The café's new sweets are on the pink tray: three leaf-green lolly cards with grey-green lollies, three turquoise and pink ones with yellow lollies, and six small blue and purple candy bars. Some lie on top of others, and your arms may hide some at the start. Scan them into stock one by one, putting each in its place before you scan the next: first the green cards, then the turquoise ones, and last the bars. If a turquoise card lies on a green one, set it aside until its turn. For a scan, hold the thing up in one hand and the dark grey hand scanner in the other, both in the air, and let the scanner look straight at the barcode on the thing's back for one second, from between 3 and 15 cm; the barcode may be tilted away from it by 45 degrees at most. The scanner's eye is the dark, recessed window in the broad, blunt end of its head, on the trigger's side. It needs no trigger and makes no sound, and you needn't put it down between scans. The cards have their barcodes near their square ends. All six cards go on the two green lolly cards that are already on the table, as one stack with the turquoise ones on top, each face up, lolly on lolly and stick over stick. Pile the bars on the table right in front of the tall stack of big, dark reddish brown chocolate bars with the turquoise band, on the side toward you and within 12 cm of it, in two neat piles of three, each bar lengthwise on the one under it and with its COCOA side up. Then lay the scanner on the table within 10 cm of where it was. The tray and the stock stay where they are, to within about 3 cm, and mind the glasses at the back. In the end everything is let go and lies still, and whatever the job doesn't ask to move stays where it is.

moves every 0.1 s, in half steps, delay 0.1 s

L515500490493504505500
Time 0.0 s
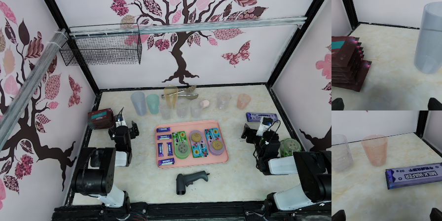C552 R604696371516530594598506481090 L435696379476534591597501525091

L528500478486506508500
L547498462476512516500
L560496451470514522500
L564506443462514528500
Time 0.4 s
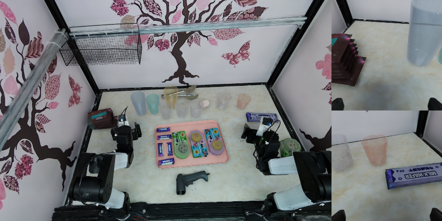C552 R604696371516530594598506481090 L442694375481539590598506518091

L561516437456514530500
L535514456465506525500
L533506457467506526500
L538502453465508526500
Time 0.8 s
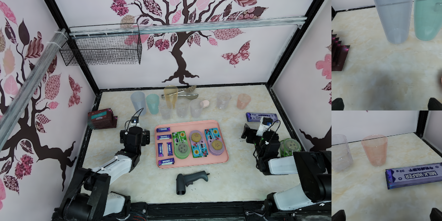C552 R604696371516530594598506481090 L452697368484553583598519507091

L532496462474508521500
L536490460474510521470
L538494453470512522470
L530492462477510518484
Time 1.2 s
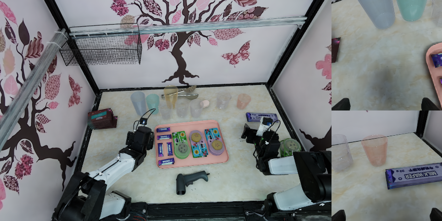C552 R604696371516530594598506481090 L461697362486564576596528493061

L535490458475512518500
L537492451473512519500
L532490462479510517500
L537492458476512516500
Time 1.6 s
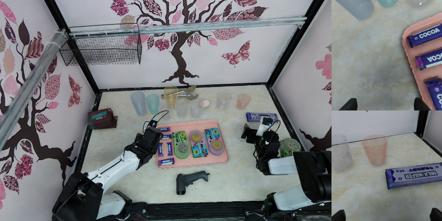C552 R604696371516530594598506481090 L471696356491572569592532479061

L537500451469514521500
L530498461475510518500
L537496458474514516500
L540498448472518515500
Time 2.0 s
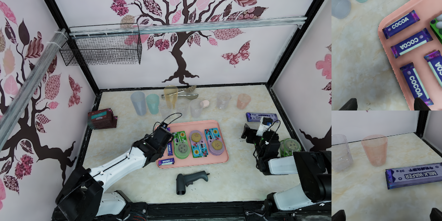C552 R604696371516530594598506481090 L478696350491580560587536466061

L535498456475516514500
L541498452475520512500
L546500448470522512500
L536500456476518509500
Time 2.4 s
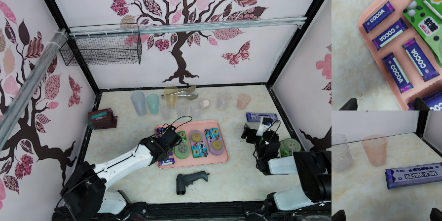C552 R604696371516530594598506481090 L485696344493585552581535453061

L543498451474522510500
L545498446470524512500
L538498455474520510500
L543496451473524508500
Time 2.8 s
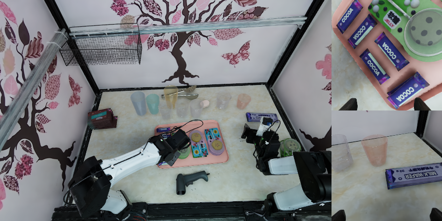C552 R604696371516530594598506481090 L495696338497590543574531440061

L545498444470528512500
L536498454477524511500
L544498448473530508500
L542498443471532509500
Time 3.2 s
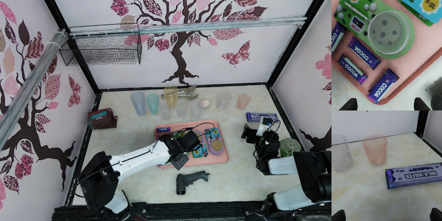C552 R604696371516530594598506481090 L503696333500594533566525429061

L536496454477526507500
L544496447474530506500
L541496445474532506500
L538496453476528505500
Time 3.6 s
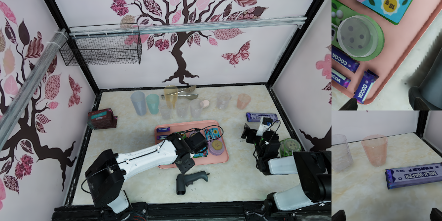C552 R604696371516530594598506481090 L511696327504597522555516418061

L534496455478528504500
L526496458479524506500
L527496459481524505500
L523496461483522505500
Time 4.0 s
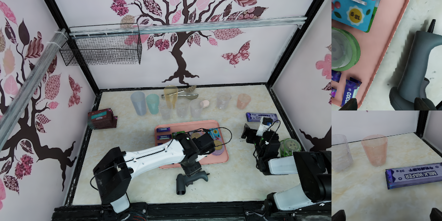C552 R604696371516530594598506481090 L518695322507599513545509411061

L512496470487518505500
L507496474488514507500
L506496476490512506500
L508496477490512506500
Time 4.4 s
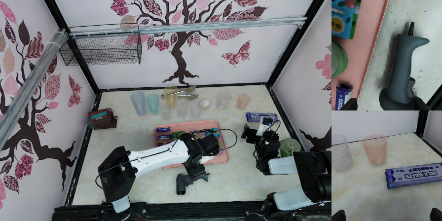C552 R604696371516530594598506481090 L521695319508599509540505408061

L508496476490512506500
L508496477490514506500
L506496478490512506500
L499498481491510505500
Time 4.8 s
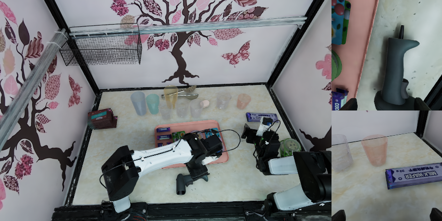C552 R604696371516530594598506481090 L524695317509599505536502407061

L494498485494508507500
L492496486496506506500
L493496488496504506500
L491498488496504506500
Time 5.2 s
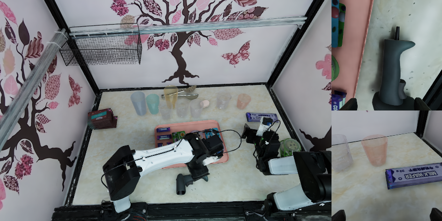C552 R604696371516530594598506481090 L524695317508600504534501406061

L495498491496504506500
L496498495
L499500496
L497500497
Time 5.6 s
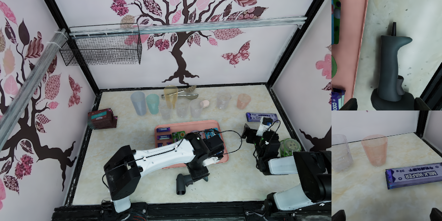C552 R604696371516530594598506481090 L523695316506600502533500406061

hold
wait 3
L509522501
L518544502
L524570501502502499500
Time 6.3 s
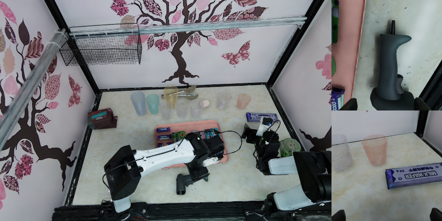C552 R604696371516530594598506481090 L524696315506600502532500405061

L522582502
L520572503
L520558507
L516548507502498495500
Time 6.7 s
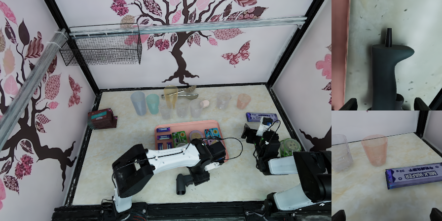C552 R604696371516530594598506481090 L527707315504600501530500405061

L508544505
L503542503
L503534503
L503530501
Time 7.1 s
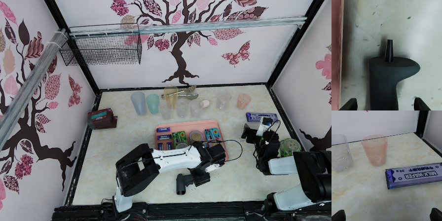C552 R604696371516530594598506481090 L527712315505600502530500405061

L501528502
L498530501
L497532499
L497528499
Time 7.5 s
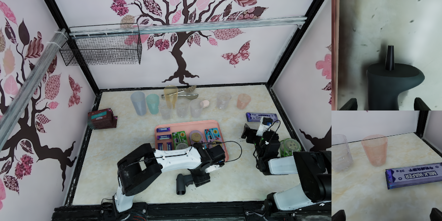C552 R604696371516530594598506481090 L528715316506600502530500405061

L496522500
L497516499
L496514500
L495514498
